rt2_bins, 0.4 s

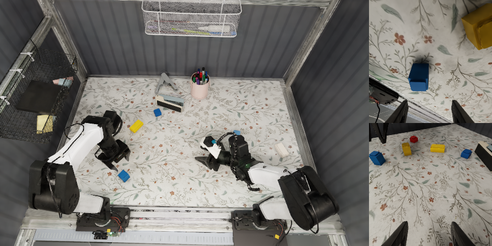R 244 -74 87, 37 83 -42, 91 -41 -2, 54. L 189 251 90, -16 -15 -98, 79 -62 -3, 53. Camera -155 -9 940, 54 1 -84, 2 -100 1

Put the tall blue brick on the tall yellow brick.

0 128 128 128 128 128 128 108 119 128 122 119 134 126 109
